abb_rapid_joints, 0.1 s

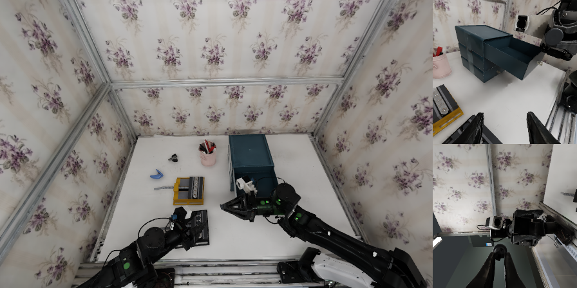R joints 40 59 32 25 -47 92, 154 -4 289, 4 100 -1, -4 -1 -100, 10. L joints -59 20 19 -11 -6 -11, 146 95 212, 60 -77 -22, -76 -63 14, 48. Camera -114 34 904, 66 -2 -75, -5 -100 -2
T_ROB_R: MoveAbsJ [40.0,59.1,32.1,25.3,-47.2,92.2], vmax, fine, tool0;
T_ROB_R: g_MoveTo 10.2;
T_ROB_L: MoveAbsJ [-58.5,19.9,18.9,-11.3,-5.6,-10.5], vmax, fine, tool0;
T_ROB_L: g_MoveTo 47.9;

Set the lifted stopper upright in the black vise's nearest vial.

T_ROB_R: g_MoveTo 0.0;
T_ROB_L: MoveAbsJ [-51.8,28.7,12.7,25.6,14.4,-5.7], vmax, fine, tool0;
T_ROB_L: g_MoveTo 47.5;
